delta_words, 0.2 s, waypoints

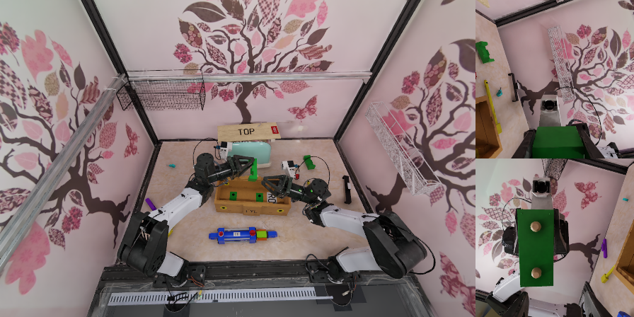R 103 632 404, -94 -13 31, -4 96 28, 49. L 42 589 466, 93 0 38, 11 -96 -27, 36. Camera 888, -1 77 64, 100 1 0

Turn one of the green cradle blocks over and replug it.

R right 22 up 3 near 23 tipaway 3 cw 1 tipright 5 open 1 L right 22 down 27 away 32 tipnear 7 ccw 5 tipleft 8 close 10
